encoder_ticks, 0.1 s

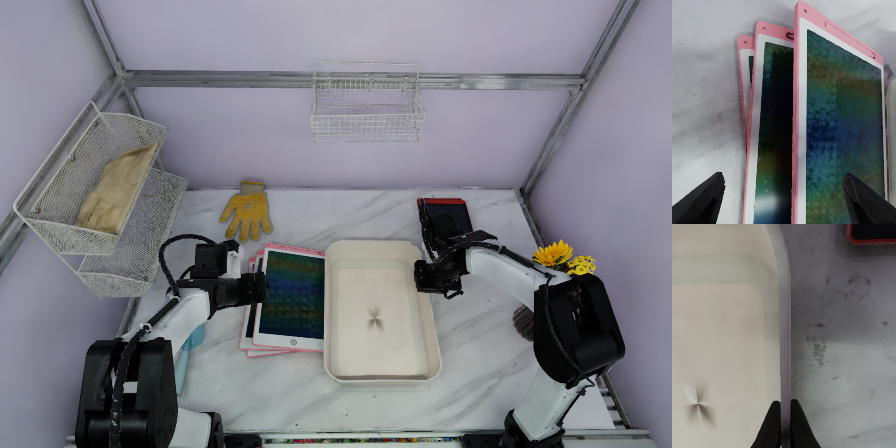R joints 19 102 71 -44 -3 20, 350 -168 71, 21 14 -97, 0 -99 -14, 4. L joints 0 82 44 -21 15 -10, 337 259 80, 50 -27 -82, 1 -95 32, 85. Camera -126 65 895, 63 -1 -77, -1 -100 1
2265,3205,2851,1548,2009,2281,4,2048,2979,2549,1812,2218,1936,85

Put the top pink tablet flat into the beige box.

2266,3208,2851,1542,2015,2281,0,2052,2985,2544,1828,2256,1917,80
